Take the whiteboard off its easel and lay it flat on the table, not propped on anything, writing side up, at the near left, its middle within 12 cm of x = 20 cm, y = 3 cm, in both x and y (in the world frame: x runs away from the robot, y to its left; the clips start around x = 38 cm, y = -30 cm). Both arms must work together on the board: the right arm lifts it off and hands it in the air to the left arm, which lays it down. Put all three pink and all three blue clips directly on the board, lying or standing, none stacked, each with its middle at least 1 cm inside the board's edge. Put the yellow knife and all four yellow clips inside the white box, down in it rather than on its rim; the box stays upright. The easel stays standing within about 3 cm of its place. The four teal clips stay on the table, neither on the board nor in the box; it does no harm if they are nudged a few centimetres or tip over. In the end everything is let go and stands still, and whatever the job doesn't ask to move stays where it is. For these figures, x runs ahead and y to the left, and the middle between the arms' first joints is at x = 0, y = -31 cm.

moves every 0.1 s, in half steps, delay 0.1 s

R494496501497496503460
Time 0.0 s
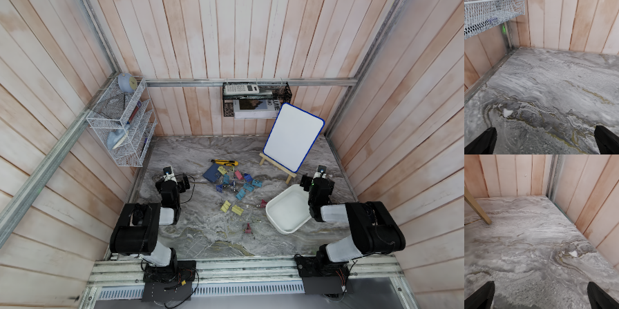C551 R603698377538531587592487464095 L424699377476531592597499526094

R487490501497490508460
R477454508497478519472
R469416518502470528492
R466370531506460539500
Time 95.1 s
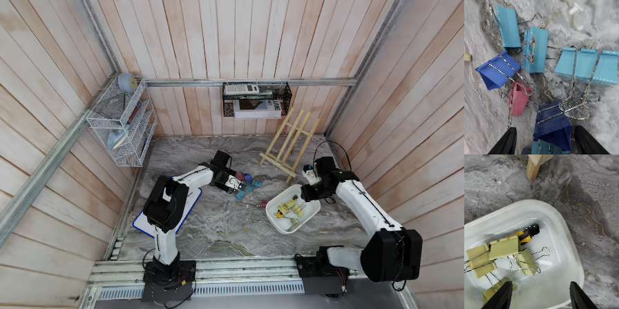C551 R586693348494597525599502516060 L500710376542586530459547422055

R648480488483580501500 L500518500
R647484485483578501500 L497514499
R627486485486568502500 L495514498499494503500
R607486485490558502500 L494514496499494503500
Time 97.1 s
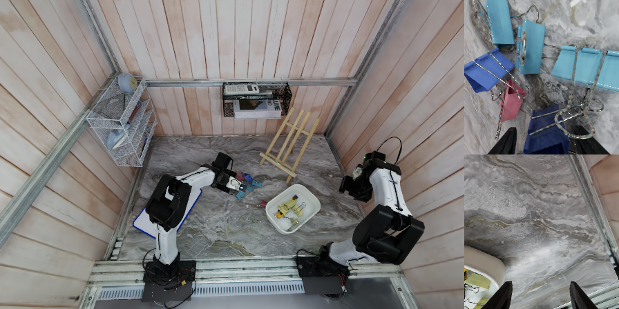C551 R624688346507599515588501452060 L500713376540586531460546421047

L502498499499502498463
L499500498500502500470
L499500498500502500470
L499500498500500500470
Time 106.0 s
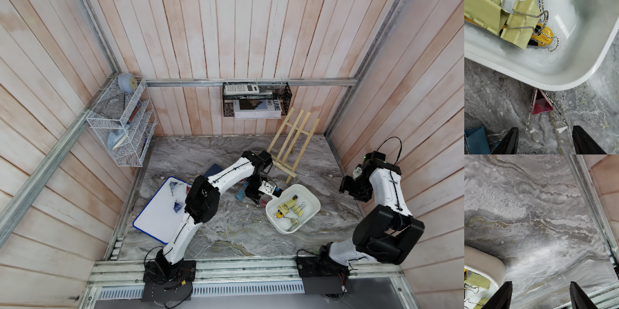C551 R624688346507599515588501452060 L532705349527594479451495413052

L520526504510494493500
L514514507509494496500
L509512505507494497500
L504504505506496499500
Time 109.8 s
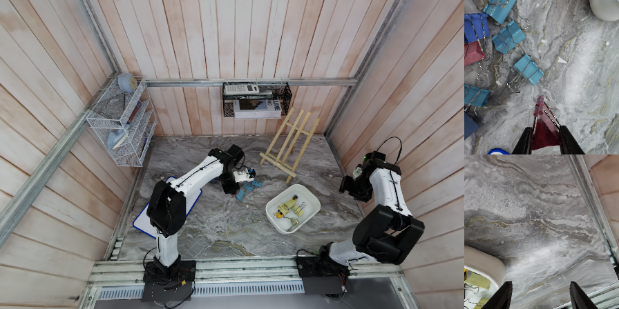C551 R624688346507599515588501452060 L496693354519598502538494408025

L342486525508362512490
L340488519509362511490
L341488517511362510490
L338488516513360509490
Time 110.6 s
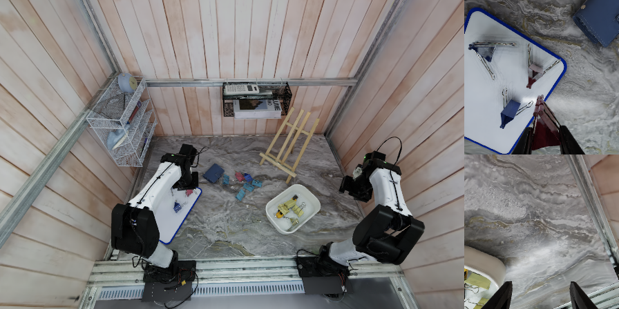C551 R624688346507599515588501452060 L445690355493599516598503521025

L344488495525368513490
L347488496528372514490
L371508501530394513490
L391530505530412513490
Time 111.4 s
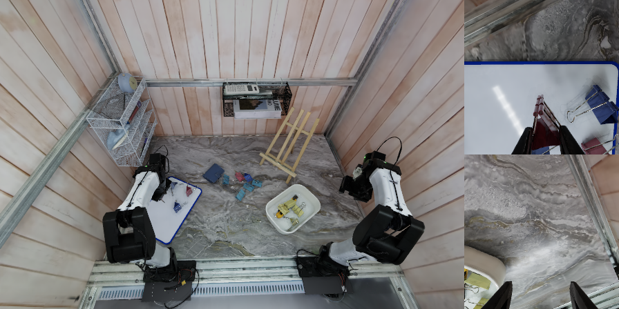C551 R624688346507599515588501452060 L414700351473595514539497592025

L480550509501494508490
L481532506501494508490
L482516504501496508525
L481512502500496509525
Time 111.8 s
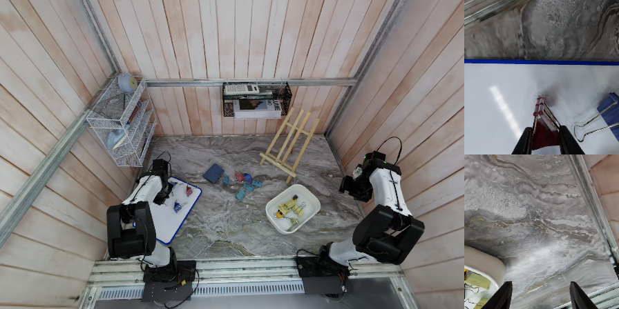C551 R624688346507599515588501452060 L413708351473595515538497592026

L482508499499496507521
L481508497497496508500
L483508497497496508500
L485508496497496508500
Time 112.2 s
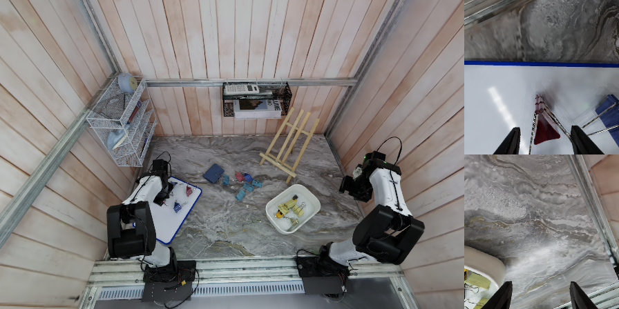C551 R624688346507599515588501452060 L413708351472595516538496592048

L487508495496496506500
L491508495
L495504498
hold
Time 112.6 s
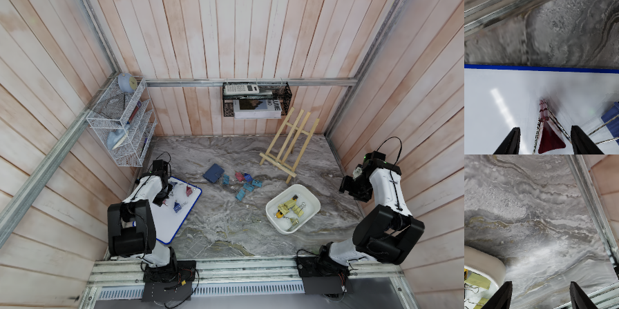C551 R624688346507599515588501452060 L411709351470594514536498593048

hold
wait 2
L508480488497502499500
L515460476492500497500
L532430479491510495500
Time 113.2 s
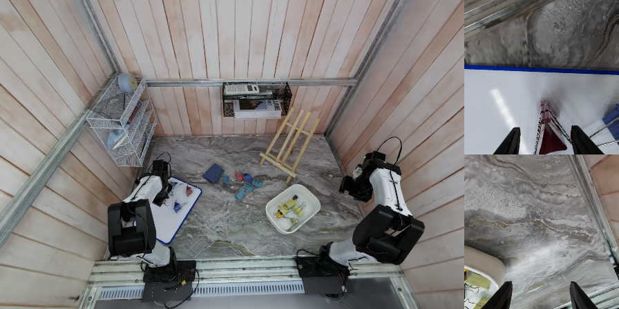C551 R624688346507599515588501452060 L411709350469594512536499593048

L545400493495520494500
L578410526497552488500
L604438545493582479500
L635474556486612473500
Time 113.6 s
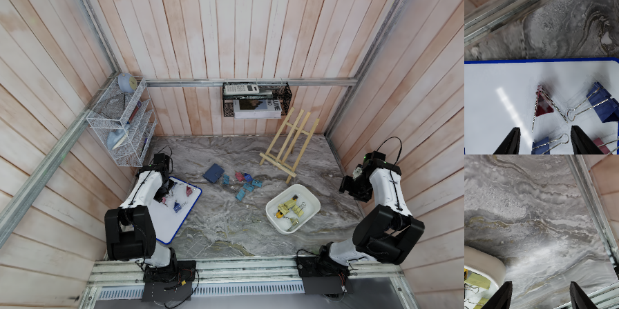C551 R624688346507599515588501452060 L417698352472595514546500589048

L651492563485630472500
L665498569489642470500
L669494569495646469500
L671490568501648469500
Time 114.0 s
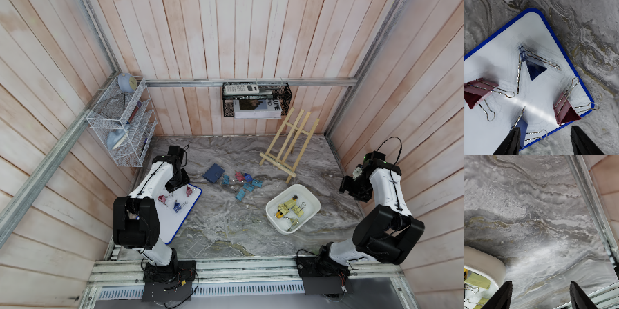C551 R624688346507599515588501452060 L437698362493598516588498548048

L673488563508650468500
L677488556513650466500
L678486549517650464500
L680486544522648462500
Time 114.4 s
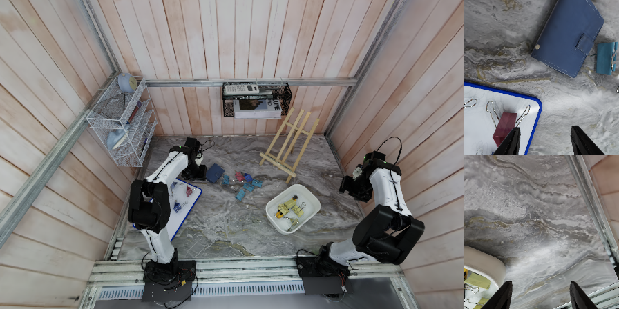C551 R624688346507599515588501452060 L461700374516598513597487480048

L681484537527646457500
L678484530530640454500
L674484525531636451500
L653482519530618454500
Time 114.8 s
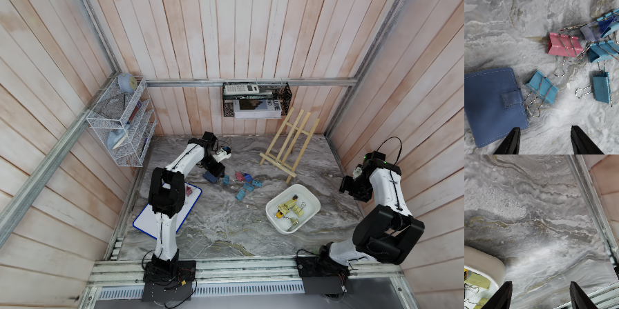C551 R624688346507599515588501452060 L485701383537593505560480423048

L635482512527600457500
L594480499518568468500
L566478495511544475500
L540478486504526480500
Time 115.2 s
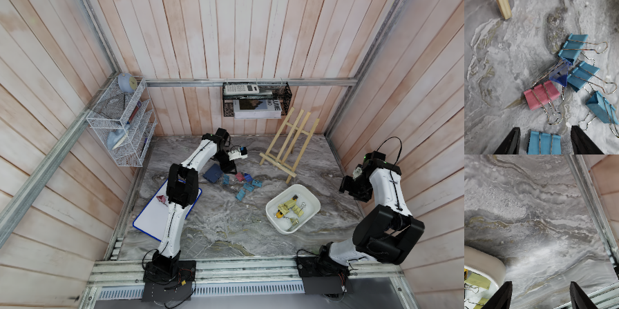C551 R624688346507599515588501452060 L502702389549587498522486403048

L532478488502518484500
L529480487500514485500
L527480488500512485500
L527482488498510486500
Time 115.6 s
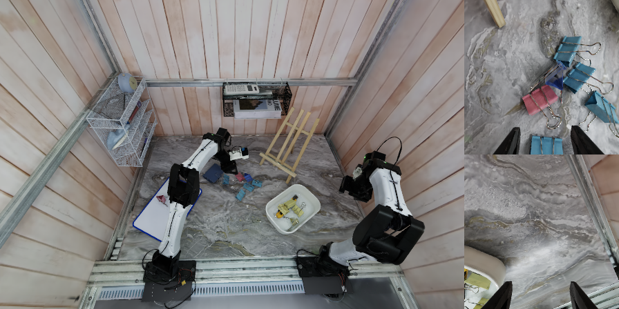C551 R624688346507599515588501452060 L503702389551586497515488402048

L527482488498510486500
L525484491499508487500
L520488491499506492500
L512494492499502494500
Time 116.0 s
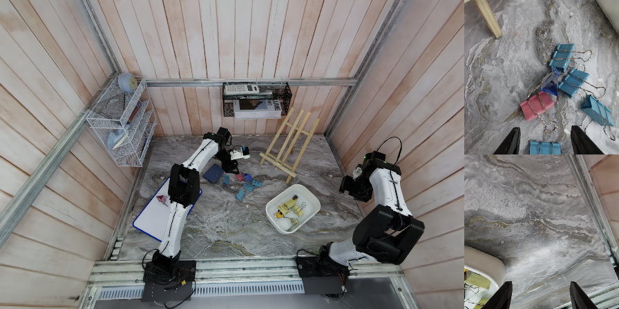C551 R624688346507599515588501452060 L506700388555584495511487401048

L505498498
hold
L496502500
L496502500
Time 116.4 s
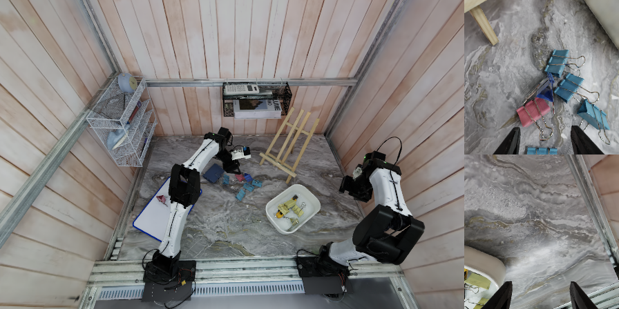C551 R624688346507599515588501452060 L507699387556582494509486401048

L496502500
L496498502
L497494503
L497492503
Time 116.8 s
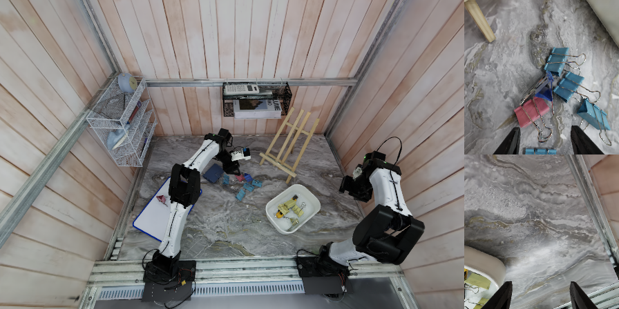C551 R624688346507599515588501452060 L507701387556582493509485402048

L497492503
L498492501
L498492501
L507500501498506501500
L517508503494510501500
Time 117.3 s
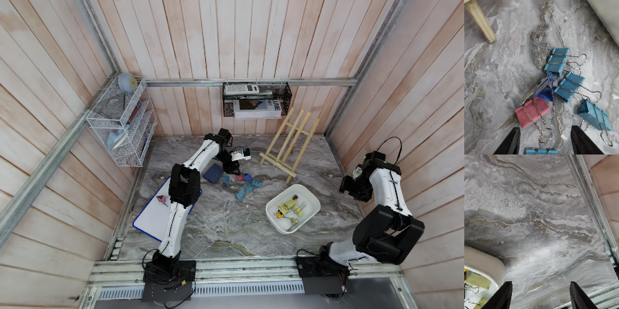C551 R624688346507599515588501452060 L507701387556582493509486401048

L534528507497508499500
L545564502496506500500
L544584485490506502500
L542584486490504502500
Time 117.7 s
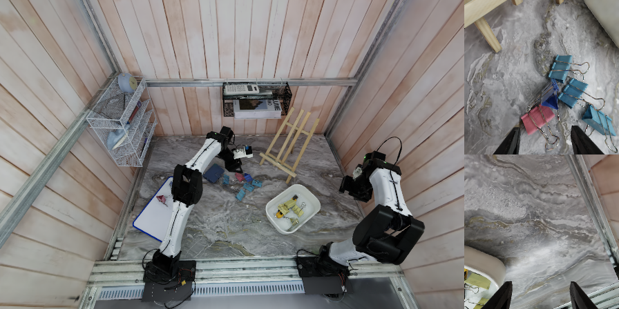C551 R624688346507599515588501452060 L511700389557582494507488401048

L528572490493502503500
L518560492493500503500
L512548497495500502500
L507542497495500502500
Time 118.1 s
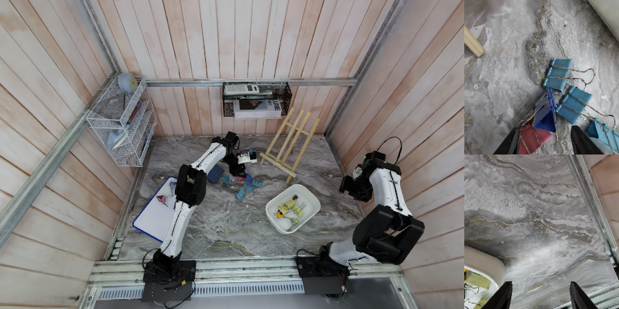C551 R624688346507599515588501452060 L515706387556582491505486401048

L505540496493500503500
L504540494493500503500
L504536494493502503500
L504536494493502503500
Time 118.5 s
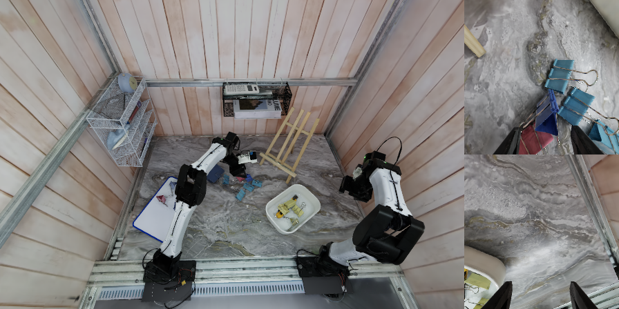C551 R624688346507599515588501452060 L516707387557582492506486401048

L504532494493502503500
L503518497
hold
L502490504
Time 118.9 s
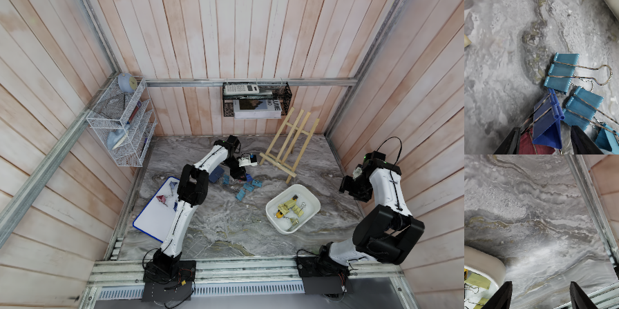C551 R624688346507599515588501452060 L516713386555583488505483402048

L502492504
L501494502
hold
hold
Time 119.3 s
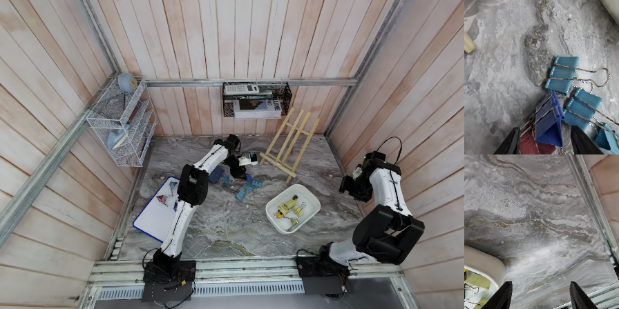C551 R624688346507599515588501452060 L516711387556582489505484401048

L499504498
hold
hold
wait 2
L500502500500500500460
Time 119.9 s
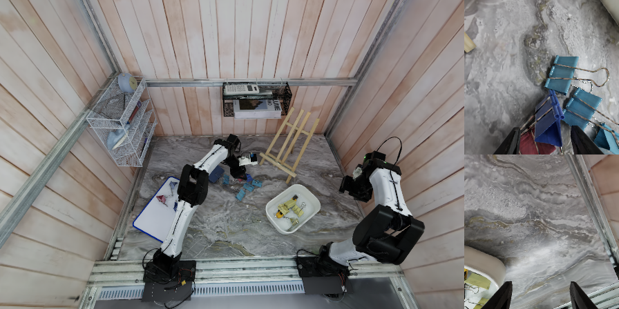C551 R624688346507599515588501452060 L516711387555582489505483402048

L500502500500500500460
L500502500500500500472
L500502500500500500477
L500502500500500500477
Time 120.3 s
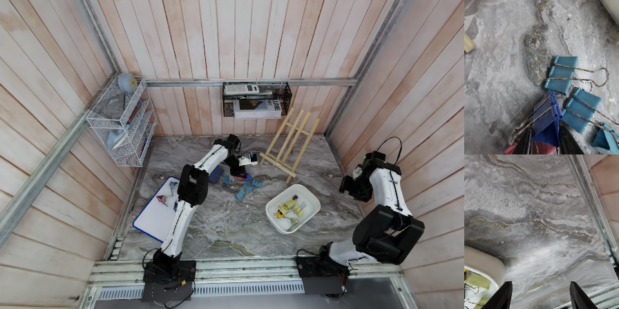C551 R624688346507599515588501452060 L516711387556582489505483402024

L499500498500500500477
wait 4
L492484493498500501490
L487468486495500502490
L476412491500498500490
L467358495505498498490
L454320510516484497490
